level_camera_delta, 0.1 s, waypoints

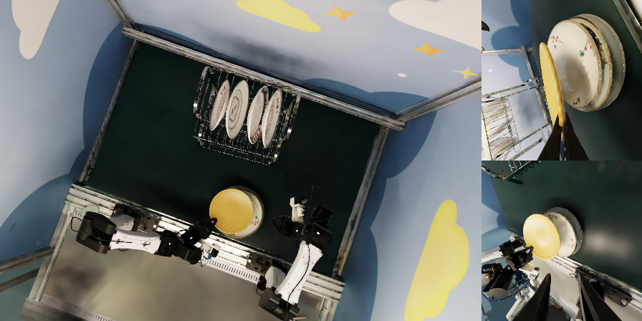R 138 1251 -142, -54 82 16, 79 57 -25, 39. L -109 1342 -146, 70 52 49, -47 85 -23, 5. Camera 1457, 0 100 7, 100 0 0

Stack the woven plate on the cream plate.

R500500500500499499501 L517494488498503491495
